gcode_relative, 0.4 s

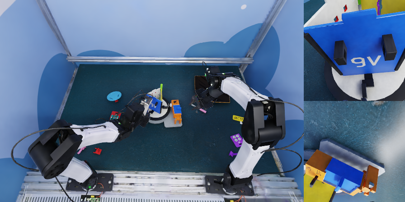R 356 -170 112, 6 46 -89, -85 -45 -29, 22. L 327 73 109, 77 -33 -55, -49 -85 -18, 9. Camera -123 27 847, 57 2 -82, 2 -100 0

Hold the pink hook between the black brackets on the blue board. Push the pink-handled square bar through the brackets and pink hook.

T1 G91 G1 X-2.3 Y-31.5 Z-13.1 A-8.3 B-17.8 C20.5 S23.0
T2 G91 G1 X-8.1 Y98.4 Z7.6 A9.1 B5.3 C1.7 S17.1
